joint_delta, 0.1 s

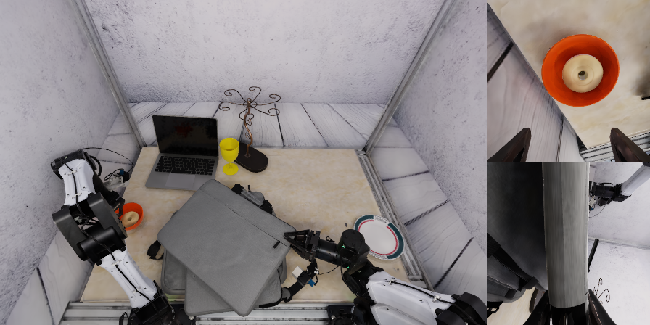R joints 28 56 4 44 -39 -101, 192 -81 159, 39 92 -11, -5 14 99, 30. L joints 35 114 104 -80 0 61, 304 527 139, -1 0 -100, -43 -90 0, 75. Camera -128 63 876, 66 0 -75, 0 -100 1

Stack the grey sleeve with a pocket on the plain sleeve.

R500502495432498496470 L500500500500500500501
